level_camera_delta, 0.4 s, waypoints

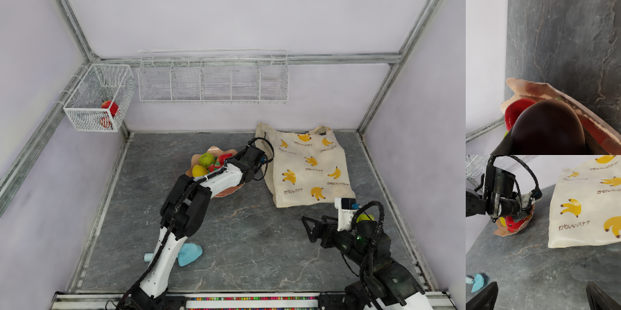R 248 714 324, -48 40 78, 83 49 26, 91. L -3 824 620, -24 65 72, 29 76 -59, 49. Camera 891, 0 78 63, 100 1 0

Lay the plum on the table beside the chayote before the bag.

R382457517492479558501 L501435484493488482457
